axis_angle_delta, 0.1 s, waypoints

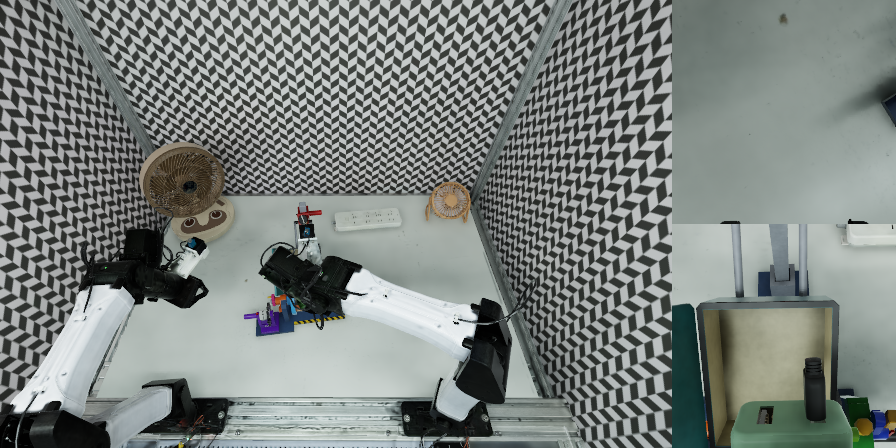R 262 7 247, 70 11 -71, 14 -99 -1, 40. L 245 292 184, 39 -17 -90, -41 -91 0, 38. Camera -114 -60 871, 64 1 -77, 1 -100 -1

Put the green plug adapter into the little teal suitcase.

right position: 1.7 1.0 -1.3; rotation: 0.18 -0.92 -0.35 2.5; gripper: 2.7
left position: -0.1 -0.1 0.0; rotation: 0.82 0.48 -0.30 0.3; gripper: 3.9
